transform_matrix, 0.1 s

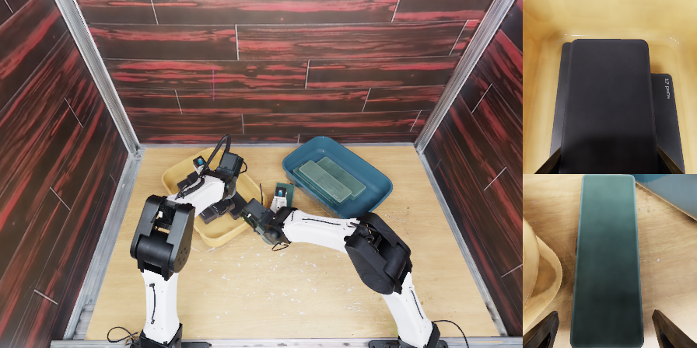R 369 16 43, 62 -13 -77, -21 -98 0, 84. L 471 237 76, 52 38 -77, 61 -79 2, 68. Camera -123 70 896, 63 0 -78, -1 -100 0
right matrix: 0.751 -0.213 0.625 0.369 -0.166 -0.977 -0.133 0.016 0.639 -0.004 -0.769 0.043; gripper: 0.084
left matrix: 0.600 0.611 0.517 0.471 0.475 -0.792 0.384 0.237 0.644 0.016 -0.765 0.076; gripper: 0.068

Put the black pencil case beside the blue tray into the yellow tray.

right matrix: 0.755 -0.215 0.619 0.368 -0.167 -0.977 -0.136 0.015 0.634 -0.001 -0.774 0.028; gripper: 0.083
left matrix: 0.605 0.617 0.503 0.471 0.475 -0.787 0.393 0.237 0.639 0.001 -0.769 0.056; gripper: 0.056
